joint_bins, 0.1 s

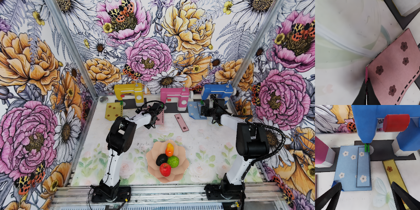R joints -1 106 64 0 2 2, 497 -312 104, 75 -3 -66, -5 -100 -1, 94. L joints -29 124 87 -31 -20 -79, 450 118 26, 46 14 -88, 73 -62 29, 3. Camera -136 68 912, 64 -2 -76, -2 -100 0

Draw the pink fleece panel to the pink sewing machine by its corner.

128 128 128 128 128 128 255 128 130 131 128 127 127 0
